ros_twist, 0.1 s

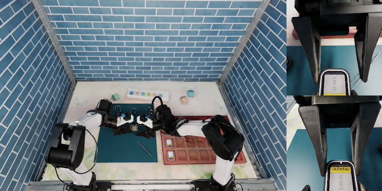R 278 77 100, -1 92 -39, 100 1 -2, 55. L 284 116 105, 0 -86 -51, -100 0 0, 36. Camera -121 65 881, 64 -2 -77, -1 -100 2

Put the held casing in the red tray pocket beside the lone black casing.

right_twist: {linear: {x: 0.000, y: 0.000, z: 0.000}, angular: {x: 0.00, y: 0.00, z: 0.00}}
right_gripper: {position: 0.056}
left_twist: {linear: {x: 0.000, y: 0.000, z: 0.000}, angular: {x: 0.00, y: 0.00, z: 0.00}}
left_gripper: {position: 0.029}
